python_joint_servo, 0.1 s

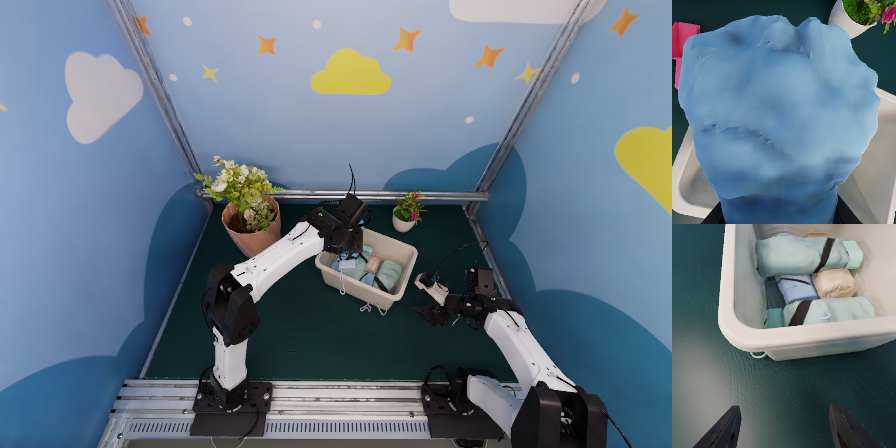R joints -5 58 33 -37 -43 -52, 230 -213 124, 41 64 -65, 84 -54 -1, 60. L joints -43 109 107 -56 -8 -38, 364 -6 220, 47 -25 -85, -12 -97 22, 50. Camera -140 40 882, 66 -1 -75, 1 -100 1
right.servo_j([-0.096, 1.019, 0.574, -0.640, -0.742, -0.916])
right.gripper.move(0.060)
left.servo_j([-0.746, 1.898, 1.867, -0.984, -0.133, -0.658])
left.gripper.move(0.050)

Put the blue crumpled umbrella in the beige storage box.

left.servo_j([-0.790, 2.027, 1.994, -0.981, -0.103, -0.563])
left.gripper.move(0.009)
